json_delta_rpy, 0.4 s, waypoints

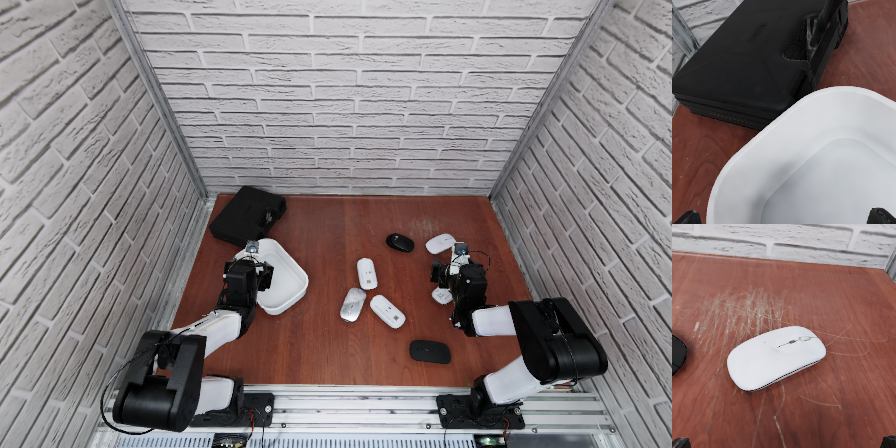R 388 -306 88, 93 -13 -35, -9 -99 13, 92. L 362 310 104, 88 18 -44, 6 -96 -27, 83. Camera -118 60 881, 63 -1 -77, 0 -100 1

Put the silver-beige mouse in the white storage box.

{"left": {"position": {"x": -48.8, "y": -135.5, "z": 16.9}, "rotation": {"roll": -4.2, "pitch": 25.6, "yaw": -8.0}, "grip": 0.85}}
